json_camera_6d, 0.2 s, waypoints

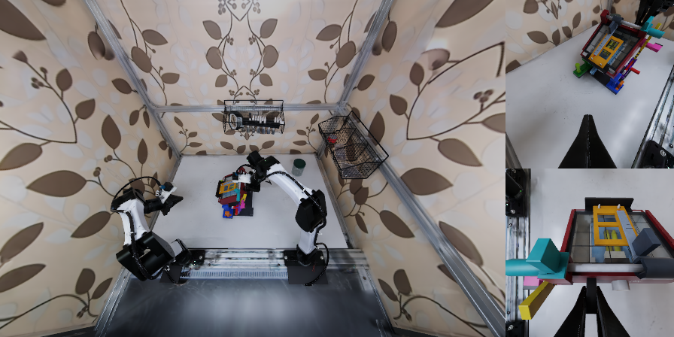R -30 109 811, -46 55 70, 5 -77 64, 12. L -364 152 757, 62 -8 78, 67 56 -48, 0. Camera 896, -2 -64 -77
{"right": {"position": [-0.030, 0.109, 0.811], "rotation": [-0.888, -0.324, -0.327, 0.045, -0.769, 0.638], "gripper": 0.012}, "left": {"position": [-0.364, 0.152, 0.757], "rotation": [0.401, -0.822, -0.404, 0.671, 0.564, -0.481], "gripper": 0.000}}

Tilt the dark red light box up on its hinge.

{"right": {"position": [-0.027, 0.110, 0.815], "rotation": [-0.867, -0.348, -0.356, 0.045, -0.767, 0.640], "gripper": 0.000}, "left": {"position": [-0.363, 0.152, 0.756], "rotation": [0.400, -0.822, -0.404, 0.671, 0.564, -0.482], "gripper": 0.000}}
